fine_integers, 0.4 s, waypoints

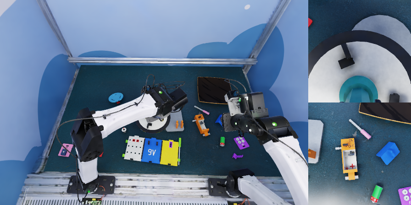R 232 -260 219, 56 10 -82, 17 -99 0, 23. L 285 44 175, 47 20 -86, 43 -90 2, 25. Camera -123 27 847, 57 2 -82, 2 -100 0
23192,-26021,21870,-29401,-2486,-9224,2337,28457,4403,17480,-28648,-6615,-7960,2470

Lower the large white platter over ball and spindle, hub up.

23192,-26021,21872,-29383,-2413,-9278,2388,28137,994,16080,-28961,-5310,-7872,1009
